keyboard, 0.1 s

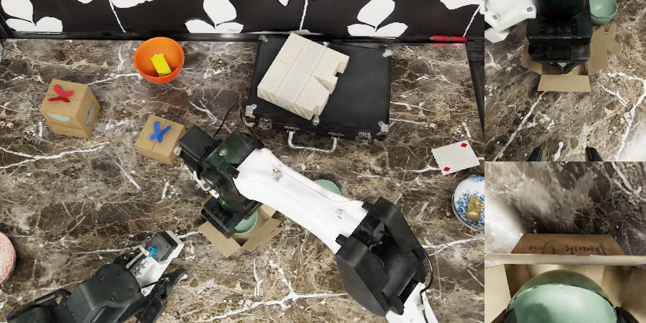R -23 871 274, 1 100 -2, 69 0 72, 69. L -130 781 156, 53 65 55, 72 0 -69, 30. Camera 939, -2 92 40, 100 2 0

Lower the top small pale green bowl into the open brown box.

R> x5
